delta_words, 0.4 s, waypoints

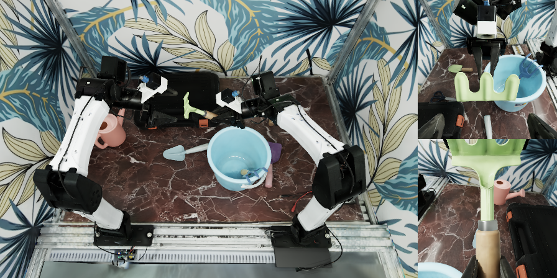R 7 668 467, -94 35 1, -4 -13 99, 22. L -118 591 453, 92 38 8, 4 10 -99, 88. Camera 940, -2 87 50, 100 2 0

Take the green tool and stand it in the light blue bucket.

R down 3 tipnear 1 close 22 L right 50 down 18 away 9 ccw 1 tipleft 1 open 1
